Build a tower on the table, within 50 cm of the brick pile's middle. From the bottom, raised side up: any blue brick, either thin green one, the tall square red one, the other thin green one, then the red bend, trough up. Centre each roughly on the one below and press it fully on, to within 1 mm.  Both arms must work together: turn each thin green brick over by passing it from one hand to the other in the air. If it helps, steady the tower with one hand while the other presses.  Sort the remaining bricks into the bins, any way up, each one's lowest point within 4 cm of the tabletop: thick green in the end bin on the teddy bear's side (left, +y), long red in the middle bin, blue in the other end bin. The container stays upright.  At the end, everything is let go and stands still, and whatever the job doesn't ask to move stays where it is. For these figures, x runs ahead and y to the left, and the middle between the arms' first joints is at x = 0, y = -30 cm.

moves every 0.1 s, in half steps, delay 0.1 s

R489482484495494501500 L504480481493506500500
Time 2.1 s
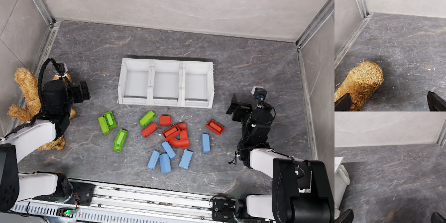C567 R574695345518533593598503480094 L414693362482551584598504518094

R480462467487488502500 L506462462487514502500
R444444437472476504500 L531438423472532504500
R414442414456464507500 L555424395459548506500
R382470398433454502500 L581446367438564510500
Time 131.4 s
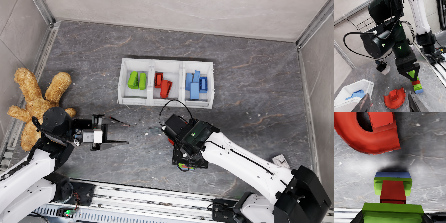C567 R519699289502600498599497487063 L475663301600500497497539408048

R498504499
R501508498
R504510498498500499490
R505514496498500496490
R507518492
R508522491496498495490
R511524490494498494490
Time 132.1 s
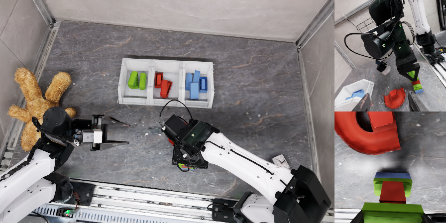C567 R519699289502600498599498487063 L475663301600500497497539408048

R510520492494500494490
R510518492494498494490
R510518492494498494490
R508518491494498494490
R508518491494498494490
R508518491494498494490
R508518491494498494490
R508518491494498494490
R508518491494498494490
R508518491494498494490
R508518491494498494490
R508518491494498494490
R508518491494498494490
R503510495498498496507
R498502499500498500500
R498500499500498500527
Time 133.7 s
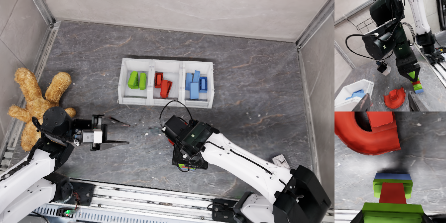C567 R519700289502600498599498487063 L475663301600500497497539408048

R500500500500498500527
R500488500500498500516
R500478500
R500452500
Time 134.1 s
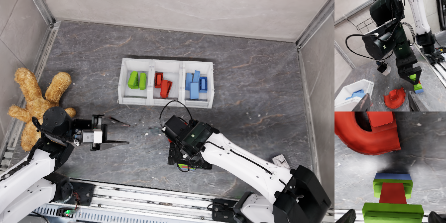C567 R519700289502600498599498487089 L475663301600500497497539408048

R500426500
R500422519502472501500
R506432534501446498500
R512460547502416497489
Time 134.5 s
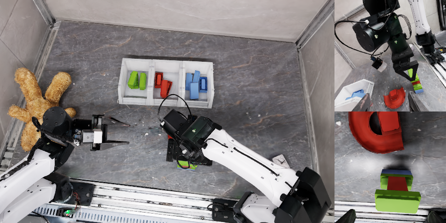C567 R518692291500600499600499492089 L475663301600500497497539408048

R511484553501394494489
R509504552501380491479
R503508553502374492485
R501510554505370496481
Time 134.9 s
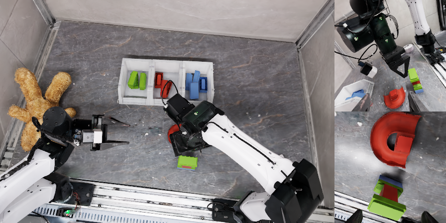C567 R520690298502600500594499535068 L475663301600500497497539408048

R500512556506370497489
R498516559507370500492
R493520563507370500500
R491528562507372500500
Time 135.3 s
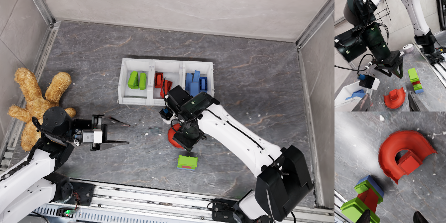C567 R522694304502600500558498582052 L475663301600500497497539408048

R491534562507374500500
R493534551507394500500
R492528544508414502500
R492514533508444502500
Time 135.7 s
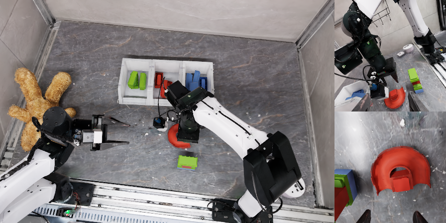C567 R523700312502600502507498600052 L475663301600500497497539408048

R494504522506466501500
R497502512503482499500
R500502507501490498500
R500500507501494498500
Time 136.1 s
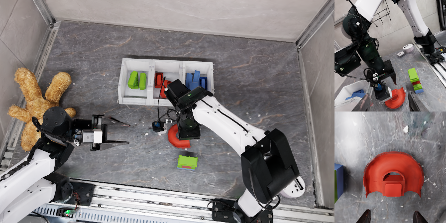C567 R522702314500600505490495599052 L475663301600500497497539408048

R500500504
R500498504
R500498504
R498496503
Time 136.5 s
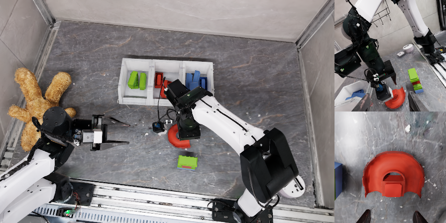C567 R522702315501600505488496599052 L475663301600500497497539408048

R498496503
hold
hold
hold
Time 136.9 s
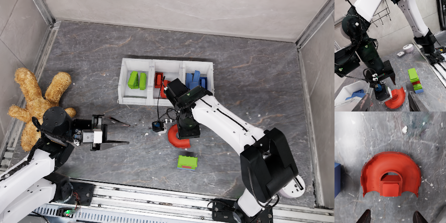C567 R522702315500600505488495599052 L475663301600500497497539408048

hold
R501518498
R499534497
R499550497
R501560494
R500554496
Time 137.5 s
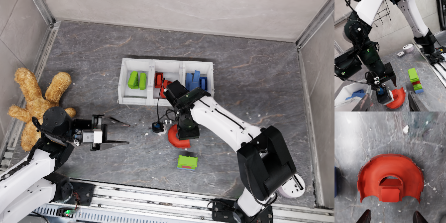C567 R522706315501600505488495599052 L475663301600500497497539408048

R498544499
R496532502
R497526501
R499522497
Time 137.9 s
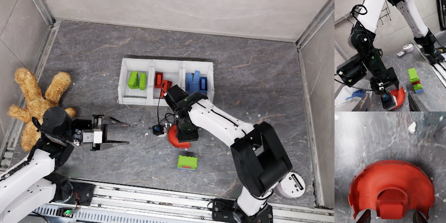C567 R522711316501600505488495599052 L475663301600500497497539408048

R501518494
R501516494
R501512494
R502512492
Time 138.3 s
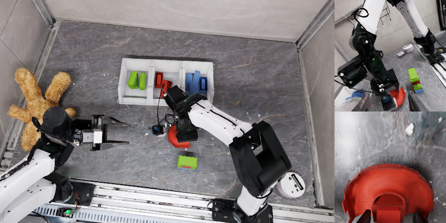C567 R522713316500600506488494599052 L475663301600500497497539408048

R503510490
R503510490
R502508492
R500504496
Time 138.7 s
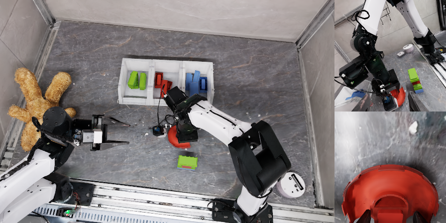C567 R522714315501600505488495599052 L475663301600500497497539408048

hold
hold
hold
hold
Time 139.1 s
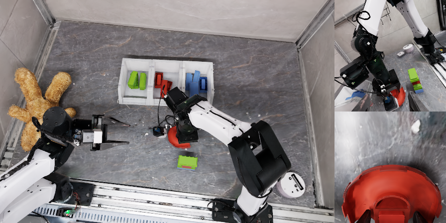C567 R522714315501600505488495599052 L475663301600500497497539408048

hold
R498500499499500502472
R498500499499500502472
R499500497499500502483
R498498496497500501483
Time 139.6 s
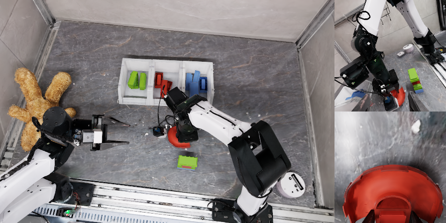C567 R522714315501600505488495599041 L475663301600500497497539408048

R498478496497498501483
R499456497
R498412487499504502490
R497372482502508501490
R501342452502518501490
R508328423502526501490
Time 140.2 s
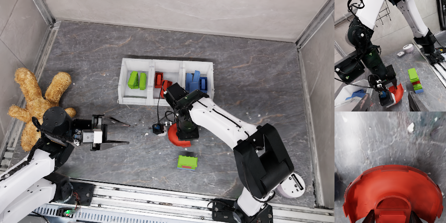C567 R522705315501600504490496599041 L475663301600500497497539408048

R518352378497532498490
R528380354493536496490
R529448368493532496490
R528506393494530494490
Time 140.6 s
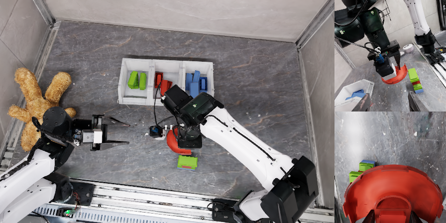C567 R521683299498600507502493600041 L475663301600500497497539408048

R523540434494522494490
R504542470498516496490
R489524496505510503490
R484516504508506507490
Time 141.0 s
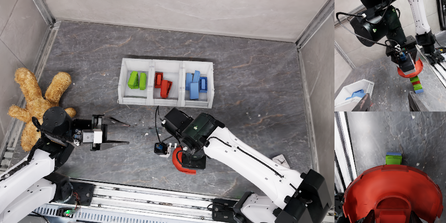C567 R525689287505600501511498599041 L475663301600500497497539408048

R485512505508504507490
R490508506506502506490
R490500506506500506490
R491496504504500505490
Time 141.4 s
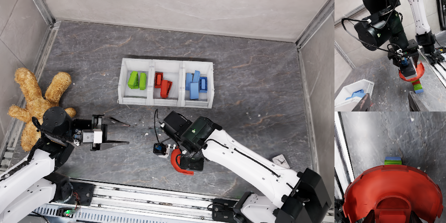C567 R524692287504600502513497599041 L475663301600500497497539408048

R494494503
R495494501
R495494501
R495494501
R496494500
R497494501
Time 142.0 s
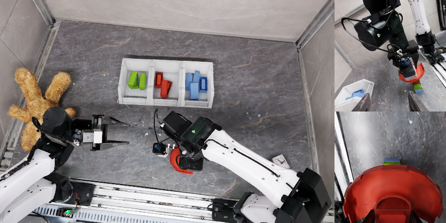C567 R523692287503600503513497599041 L475663301600500497497539408048

R497494501
R499494502
R499494502
R499494502
R499496502
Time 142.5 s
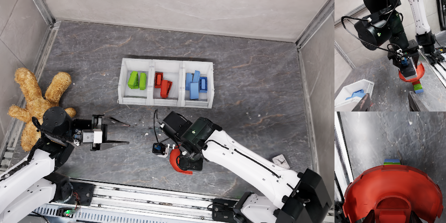C567 R523692287502600503513496599041 L475663301600500497497539408048

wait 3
R500502500
R498504499
R498506499
R499508497
R501510498
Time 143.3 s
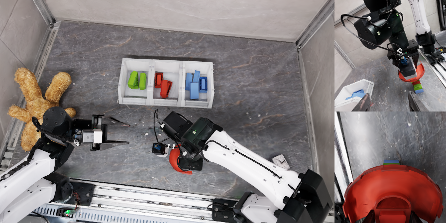C567 R523692288501600504513496599041 L475663301600500497497539408048

R502510497
R505510496
R505508496
R505508496
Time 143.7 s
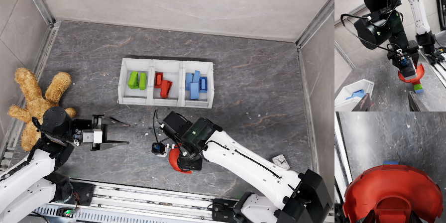C567 R522692288501600505513495599041 L475663301600500497497539408048

R505508496
R503506495
R502504497
hold
hold
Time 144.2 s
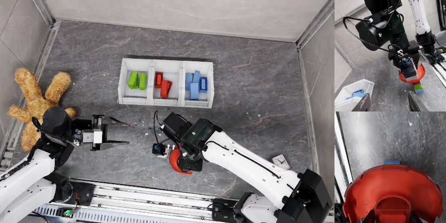C567 R523693287502600504513496599041 L475663301600500497497539408048

hold
R500502500
R500504500
R500504500
R500504500
hold
R500504500
R500506500
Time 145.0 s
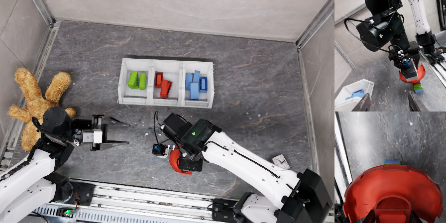C567 R523694287502600504513496599041 L475663301600500497497539408048

R501506498
R501506498
R504508498499500497490
R505512496
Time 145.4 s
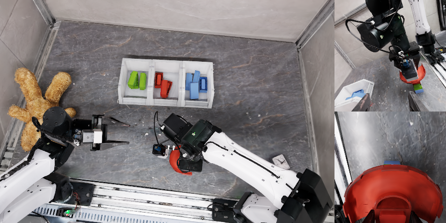C567 R523694287502600504513496599041 L475663301600500497497539408048

R506516494496500495490
R509520493494500494490
R508518495495500492490
R508518495495500492490
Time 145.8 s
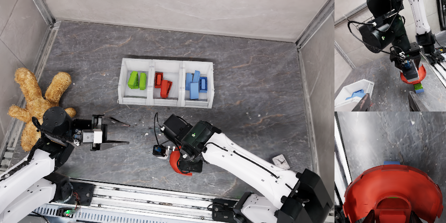C567 R523695287502600504513496599041 L475663301600500497497539408048

R508518495495500492490
R508518495494500494490
R508518495495500492490
R508516495495500492490
R508516495494500494490
R508516495494500494490
R508516495494500494490
R508516495494500494490
R508516495494500494490
R508516495494500494490
R508516495494500494490
R508516495494500494490
R503508499498500496490
R499500502500500500490
R499500502500500500514
R499498502500500500510
R499486502500500500508
R498472503
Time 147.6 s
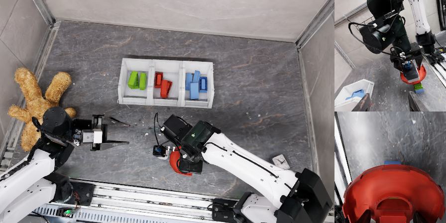C567 R523695287502600504513496599052 L475663301600500497497539408048

R498446503
R497422505
R522410483516500516500
R554410455527500530500
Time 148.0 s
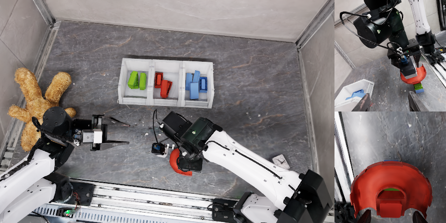C567 R522690287501600505513495599051 L475663301600500497497539408048

R576426438529500533500
R572440441527500530500
R543470467514500515500
R520490486504500505500
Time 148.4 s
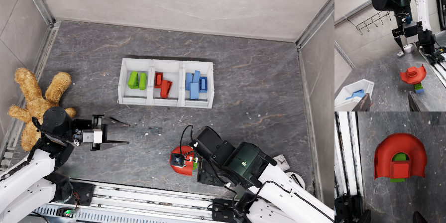C567 R533679278483596520515482597051 L475663301600500497497539408048

R505494499
R501496503
R499494502
R498490503
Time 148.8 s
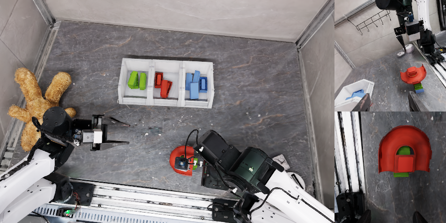C567 R534680277483597519515483597051 L475663301600500497497539408048

R498490503
R498490503
R498490503
R496492502
R496494502
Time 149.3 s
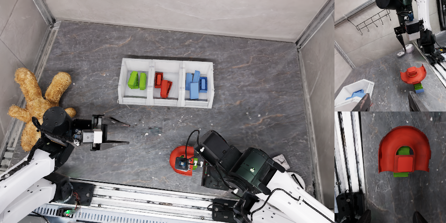C567 R534679277483596520515483597051 L475663301600500497497539408048

R496494502
R499496502
hold
hold
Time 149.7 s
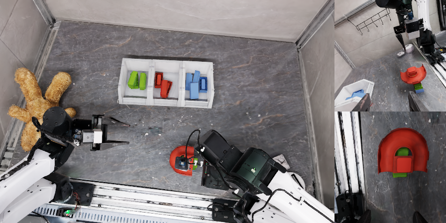C567 R534679277482596521515482597051 L475663301600500497497539408048

hold
hold
hold
hold
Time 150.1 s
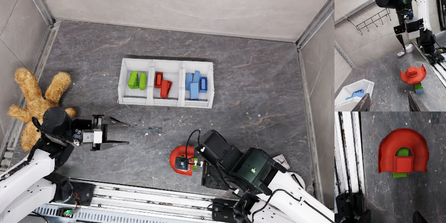C567 R534679277482596521515482597051 L475663301600500497497539408048

hold
hold
hold
hold
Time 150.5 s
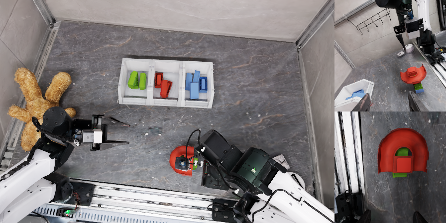C567 R534679277482596521515482597051 L475663301600500497497539408048

hold
hold
hold
hold
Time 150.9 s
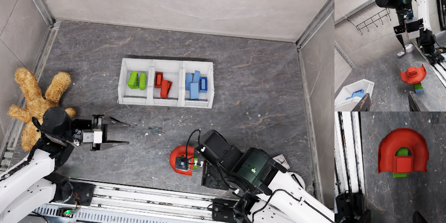C567 R534679277482596521515482597051 L475663301600500497497539408048

done
